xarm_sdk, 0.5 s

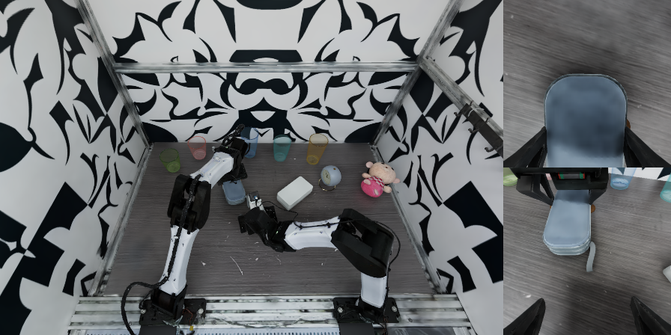R 322 52 54, 76 27 -59, 34 -94 1, 89. L 497 148 43, 32 11 -94, 32 -95 0, 75. Camera -121 69 890, 62 -1 -78, -1 -100 1
right.set_servo_cartesian([322.4, 51.9, 54.2, 179.4, -53.9, 20.6])
right.set_gripper_position(840)
left.set_servo_cartesian([496.7, 148.1, 42.9, 180.0, -19.9, 18.6])
left.set_gripper_position(704)

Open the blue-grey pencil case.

right.set_servo_cartesian([349.0, 88.1, 47.0, 180.2, -58.5, 17.9])
right.set_gripper_position(850)
left.set_servo_cartesian([496.8, 148.1, 42.9, 180.0, -20.0, 18.6])
left.set_gripper_position(614)
